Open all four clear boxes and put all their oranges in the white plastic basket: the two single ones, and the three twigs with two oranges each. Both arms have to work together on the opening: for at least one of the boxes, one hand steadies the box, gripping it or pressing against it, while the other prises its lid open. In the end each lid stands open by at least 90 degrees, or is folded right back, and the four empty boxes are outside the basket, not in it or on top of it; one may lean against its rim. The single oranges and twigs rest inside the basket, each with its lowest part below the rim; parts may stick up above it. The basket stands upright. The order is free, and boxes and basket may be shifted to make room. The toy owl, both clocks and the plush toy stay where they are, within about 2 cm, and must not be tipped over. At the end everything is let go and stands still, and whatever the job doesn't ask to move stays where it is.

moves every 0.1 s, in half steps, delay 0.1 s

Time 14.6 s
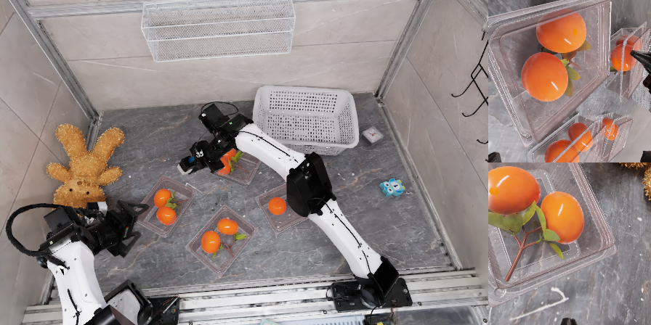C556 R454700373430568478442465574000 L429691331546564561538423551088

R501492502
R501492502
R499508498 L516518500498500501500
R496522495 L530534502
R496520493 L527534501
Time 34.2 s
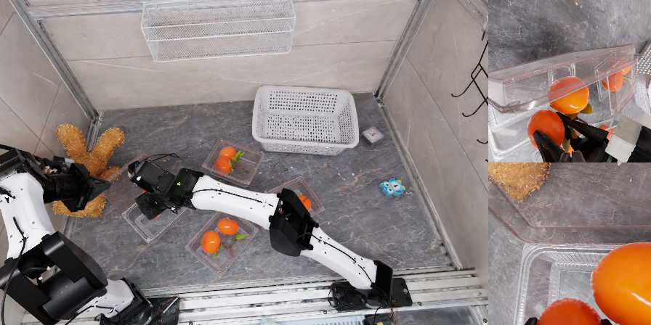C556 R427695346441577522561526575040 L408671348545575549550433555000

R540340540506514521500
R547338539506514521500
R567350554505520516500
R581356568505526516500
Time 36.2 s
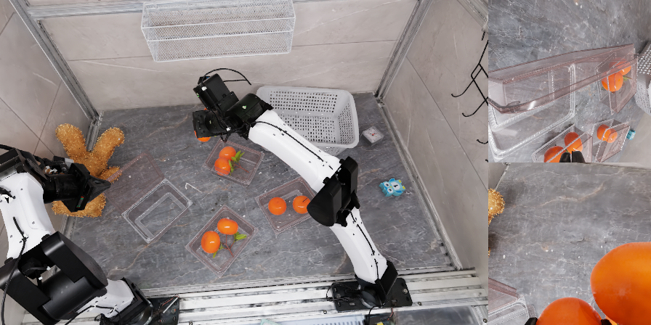C556 R469662391453571552587529540040 L408671348545575549550433555000

R555450545507520512500
R559450544507522512500
R569452550506524511500
R554452538506520511500
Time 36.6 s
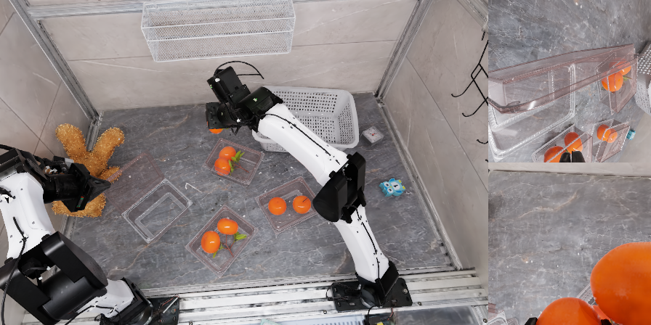C556 R478662399458571556590529531040 L408671348545575549550433555000

R560452539508522509500
R563452536508522509500
R575454542508524509500
R558454530509520511500
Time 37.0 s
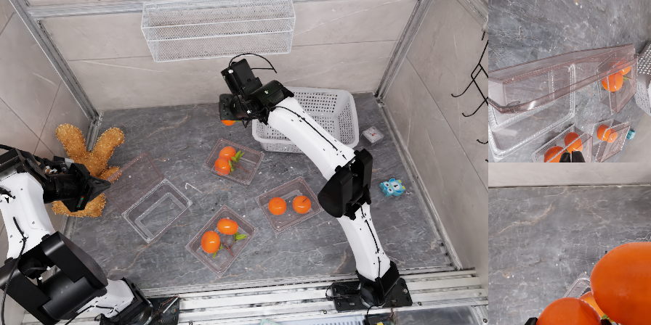C556 R487662406463571560593529523040 L408671348545575549550433555000

R565454535509522511500
R566454534509522511500
R576454539509524511500
R560456529509520508500
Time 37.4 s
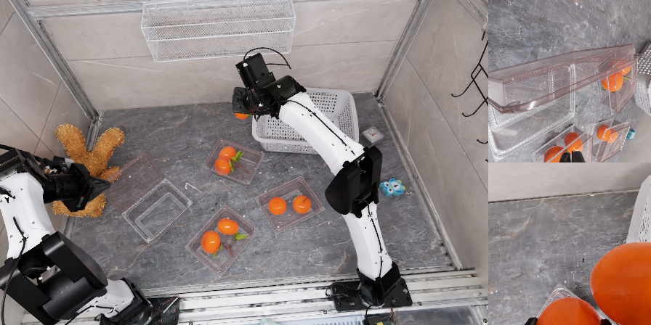C556 R496662411468571563595529514040 L408671348545575549550433555000

R565454529509522508500
R567456528510522510500
R579456531510524510500
R562456522509520508500
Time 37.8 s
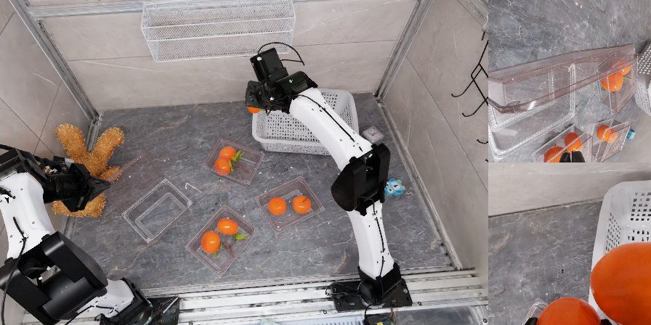C556 R508662417476571566596529504040 L408671348545575549550433555000

R567452525510522510500
R570456523510522510500
R583458525510526510500
R565456519511520507500
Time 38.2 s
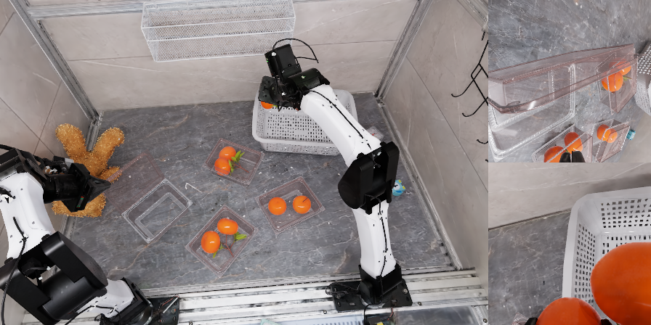C556 R517662421481571568595530496040 L408671348545575549550433555000

R567464522511522507500
R567474522509522505500
R577482525508524506500
R560478520509520505500
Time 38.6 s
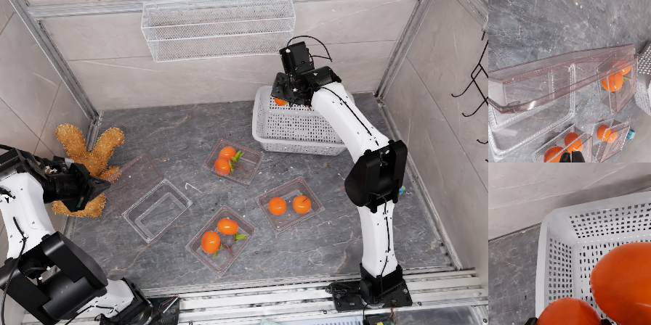C556 R529664425489571569594529485040 L408671348545575549550433555000

R560486523509520505500
R556496524509520505500
R562508529507520505500
R547496523507516505500
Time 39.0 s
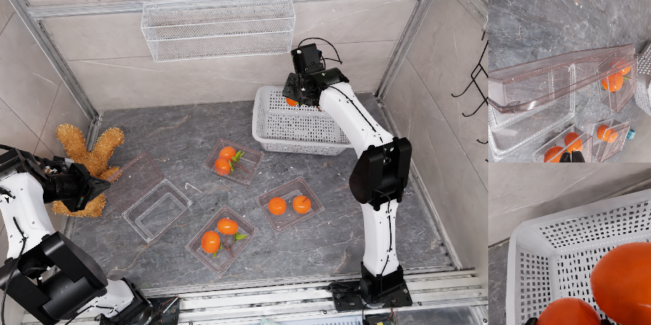C556 R539669429495572569593529476040 L408671348545575549550433555000

R546508527507516505500
R538530528505516503500
R538556531501516502500
R529548526500514503500
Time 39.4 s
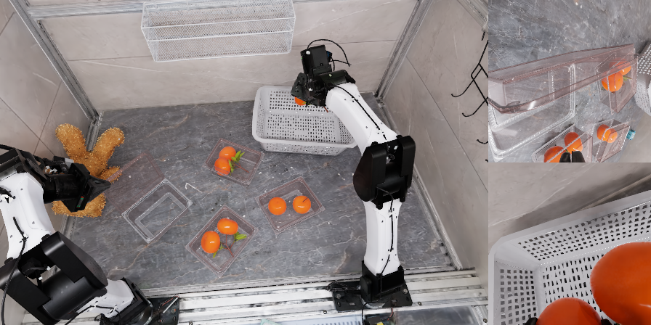C556 R545671431499572570591529471040 L408671348545575549550433555000

R531556529498514501500
R533566527498514501500
R537582529496514501500
R529568523497512500500
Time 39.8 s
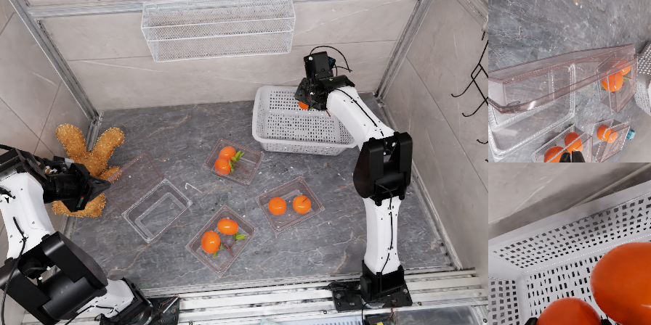C556 R550681435503574568590528466040 L408671348545575549550433555000

R526572523497510500500
R524572519498510501500
R523576522501510502500
R524586519500510503500
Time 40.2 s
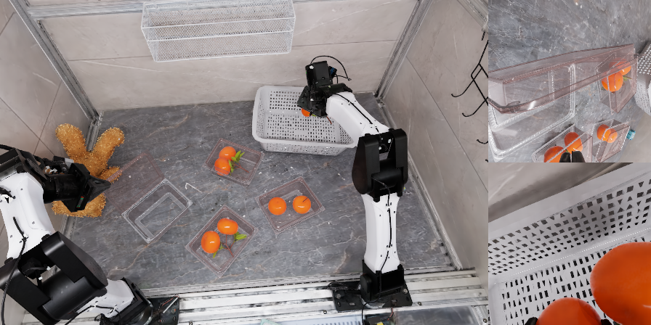C556 R554692437506576565589526462040 L408671348545575549550433555000

R520586518501510502500
R514572517501508502500
R509558514504506502500
R507546512504506502500
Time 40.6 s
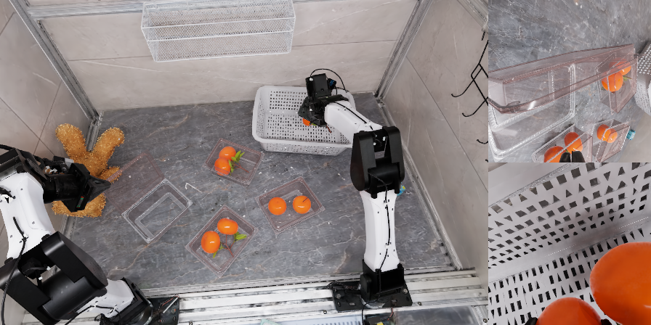C556 R556704438507577563588525460040 L408671348545575549550433555000

R508540509504506502500
R509532511504506502500
R508530506504506502500
R508530506501506502500
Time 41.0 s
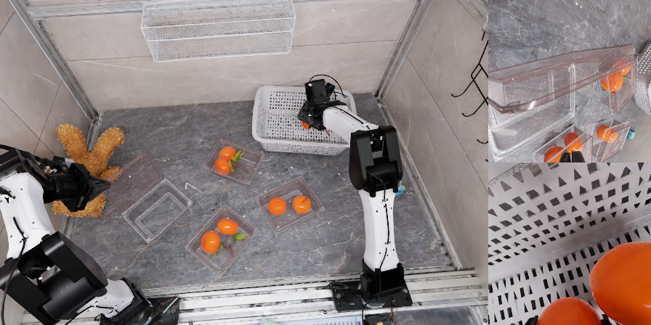C556 R556708438507576564588526460040 L408671348545575549550433555000

R507532505
R507532505
R508532504
R508530501
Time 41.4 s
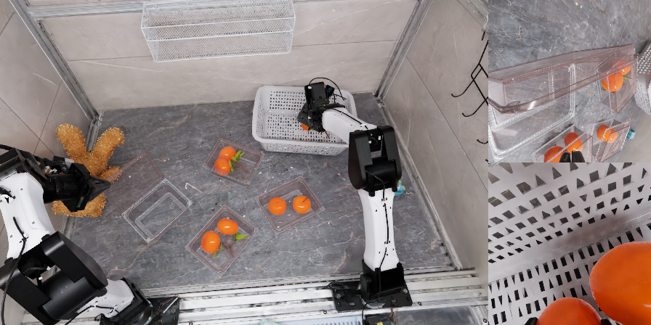C556 R556710438507576564588526460040 L408671348545575549550433555000

R508526501
R507522502
R507518502
R507518502
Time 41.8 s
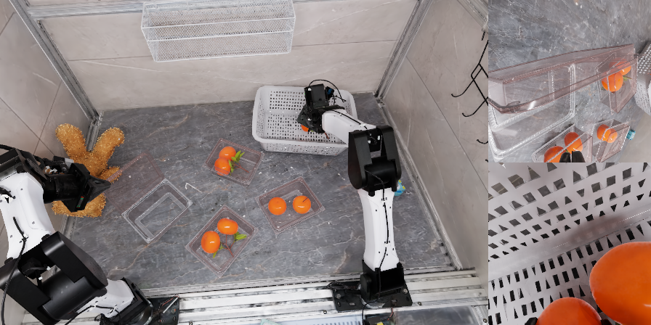C556 R557712438507576564588526460040 L408671348545575549550433555000

R507516502
R508518501
R507516499
R506512498
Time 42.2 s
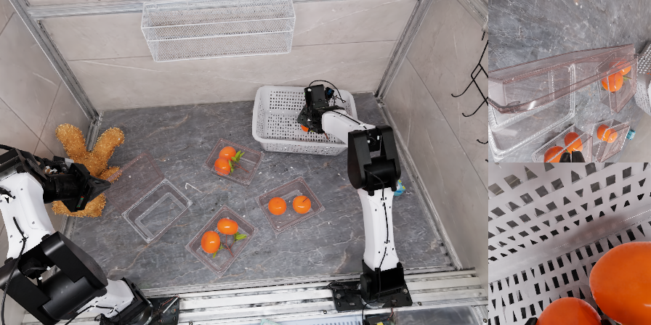C556 R557712439507576565587527459040 L408671348545575549550433555000

R505510496
R505510496
R503508497
R502508496
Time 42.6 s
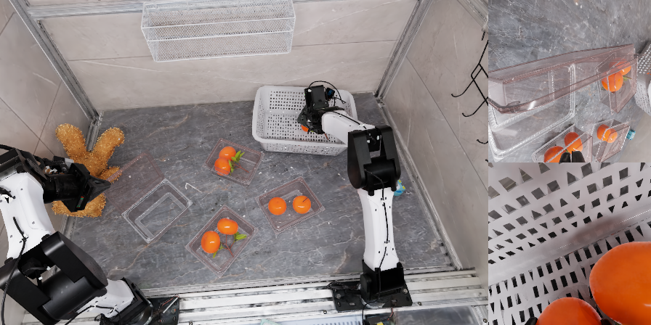C556 R557713439508575565587527458040 L408671348545575549550433555000

R502508496
R502506496
R502506496
R502506496
R502506496
R502506496
R502506496
R502504496
R502504496
R502506496
R502504496
R502504496
R502504496
R502504496499500498514
R502504496499500498506
R500502497500500500516
R495488507504498502511
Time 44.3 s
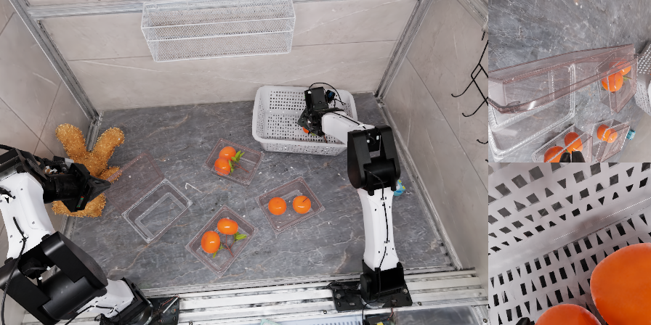C556 R558715438510577563586525457052 L408671348545575549550433555000

R492488506504498502519
R494488505503498503512
R493460504501498502507
R494430502
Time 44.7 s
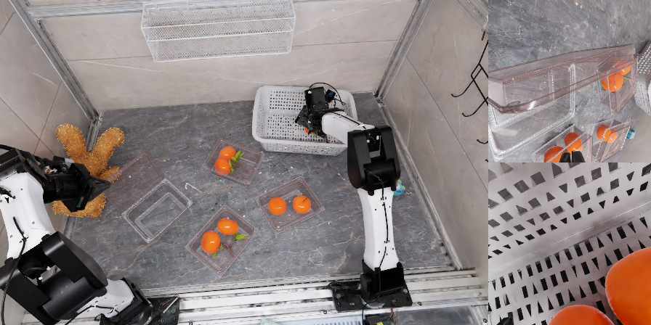C556 R558715438509576564586526457071 L408671348545575549550433555000

R494422502
R492394509507498502500
R490370513511498504500
R491346518514498504500
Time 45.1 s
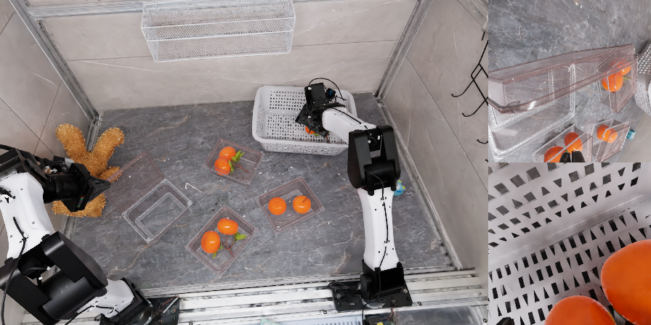C556 R559712436510580559587522455071 L408671348545575549550433555000

R490356516517498505500
R472366500516490500500
R452376482515482496500
R437376477514476491500
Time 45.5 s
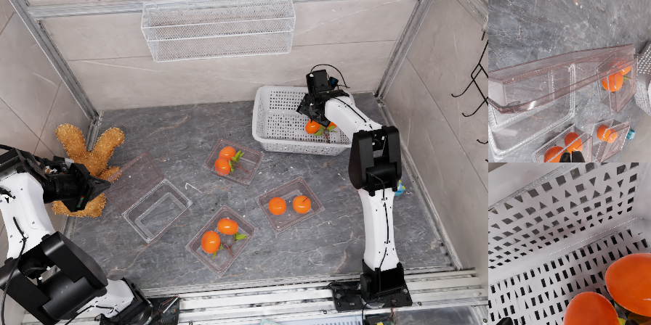C556 R558701436510581558587521456071 L408671348545575549550433555000

R416380473517468489500
R402390469519464485500
R411402470520464486500
R416416463517464483500
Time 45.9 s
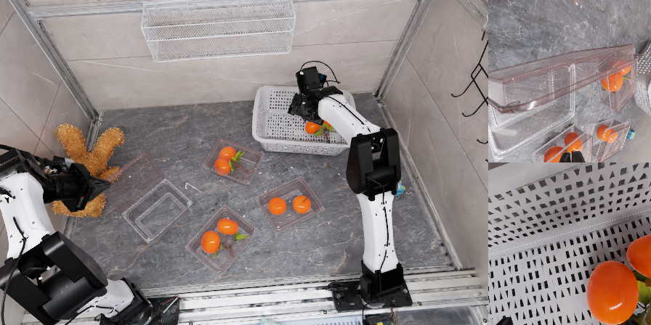C556 R546694431506580560595515471071 L408671348545575549550433555000

R420426462517464483500
R425426465519466485500
R422424461520464486500
R419418461523464487500
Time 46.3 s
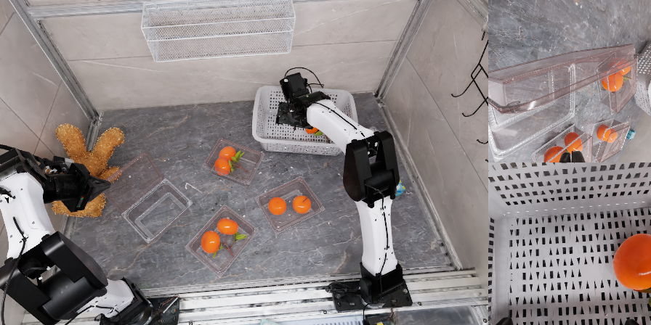C556 R537694423504581559599506485071 L408671348545575549550433555000

R425416465522466489500
R424416464524464488505
R423418460524464488505
R431424460522466489500
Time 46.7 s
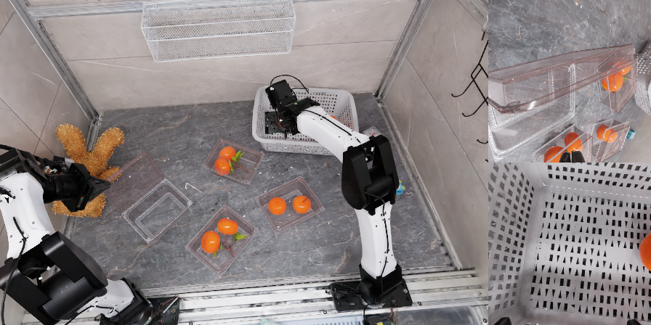C556 R526693414501580559600495505076 L408671348545575549550433555000

R429422457524464491500
R428422453524462491500
R436424457522466492500
R434424454525464493500
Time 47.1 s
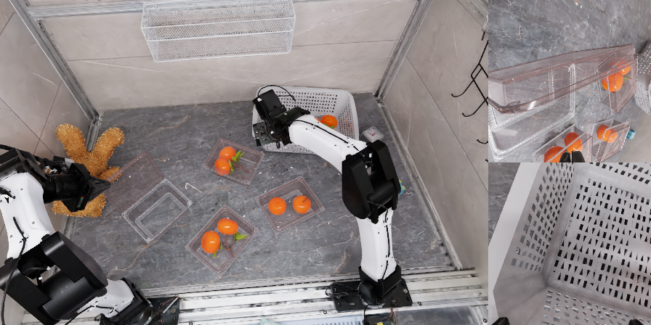C556 R517691405497580560596486523076 L408671348545575549550433555000

R433426449525464493500
R441430453523468494500
R438428450523466494500
R437428445525462493500
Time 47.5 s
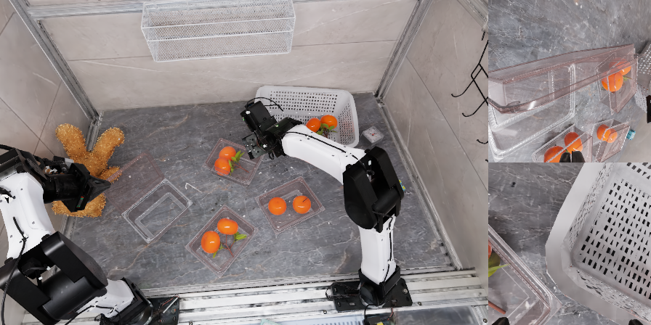C556 R509691396494579561590478538076 L408671348545575549550433555000

R448432452523466494500
R446432446523464494506
R445432442525462495506
R453434448523468497500
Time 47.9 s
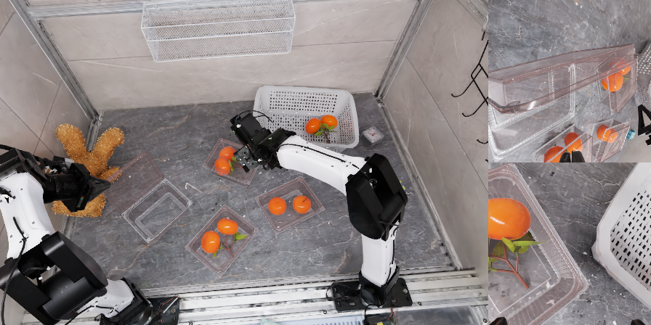C556 R504690387491578562580469551080 L408671348545575549550433555000

R450434442523466497500
R451434440523464497500
R458440449522468498500
R456440440522464498500
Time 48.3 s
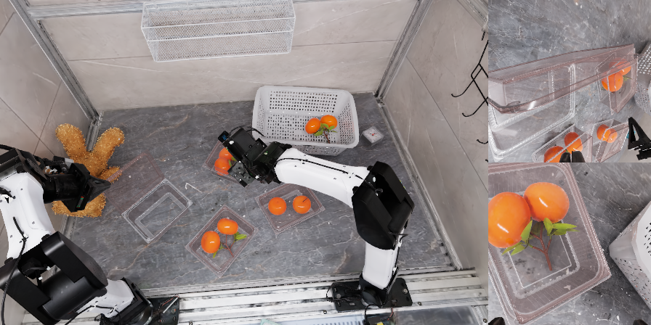C556 R499690376487577562567461563081 L408671348545575549550433555000

R455440436523462497500
R463442445521468501500
R461442439523464499500
R464444437524462498500
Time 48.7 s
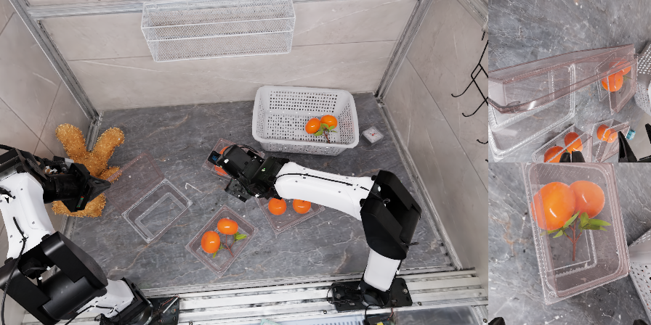C556 R495689365482576562549453573081 L408671348545575549550433555000

R468446448521470501500
R466446440521466501505
R470446434523462499505
R476450445520468502500
